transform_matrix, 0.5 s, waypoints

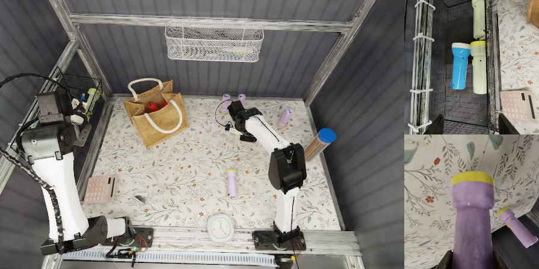R 440 -230 114, 30 -47 -83, 88 -19 43, 36. L 263 424 407, 54 49 -69, -2 -81 -59, 53. Camera -98 6 968, 53 1 -85, 2 -100 0
right matrix: 0.358 0.884 0.302 0.440 0.863 -0.189 -0.469 -0.230 -0.357 0.429 -0.830 0.114; gripper: 0.036
left matrix: 0.844 -0.021 0.535 0.263 -0.328 -0.810 0.487 0.424 0.423 -0.586 -0.691 0.407; gripper: 0.053

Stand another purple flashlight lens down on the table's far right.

right matrix: -0.145 0.934 0.327 0.538 0.657 0.338 -0.674 -0.304 -0.739 0.117 -0.663 0.123; gripper: 0.000
left matrix: 0.845 -0.020 0.534 0.262 -0.327 -0.810 0.487 0.424 0.423 -0.586 -0.691 0.407
